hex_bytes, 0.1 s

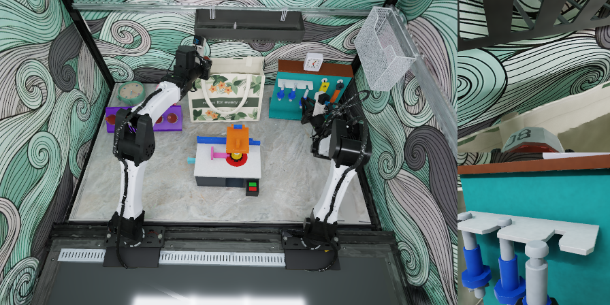R 321 770 707, -36 -10 93, 93 2 36, 16. L -87 677 820, 32 34 88, 94 0 -34, 44. Camera 931, 1 86 51, 100 -1 0

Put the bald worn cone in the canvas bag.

80380A80F7EA8007FDFFF800800800800800800588
